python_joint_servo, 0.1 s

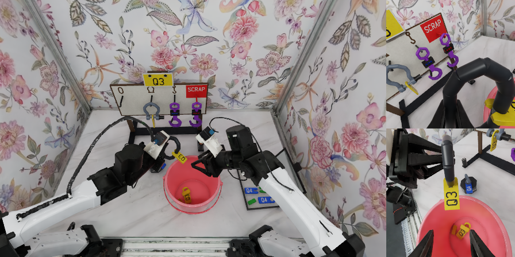R joints 28 64 63 -41 -35 -5, 225 -77 278, 27 79 -55, 80 -50 -32, 45. L joints -49 66 47 2 -18 13, 295 48 280, 84 -48 -27, -54 -78 -30, 14. Camera -130 -55 880, 64 0 -77, 0 -100 1
right.servo_j([0.484, 1.111, 1.095, -0.718, -0.609, -0.085])
right.gripper.move(0.045)
left.servo_j([-0.848, 1.160, 0.829, 0.036, -0.306, 0.219])
left.gripper.move(0.014)

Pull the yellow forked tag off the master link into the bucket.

right.gripper.move(0.044)
left.servo_j([-0.871, 1.192, 0.881, -0.034, -0.324, 0.224])
left.gripper.move(0.000)
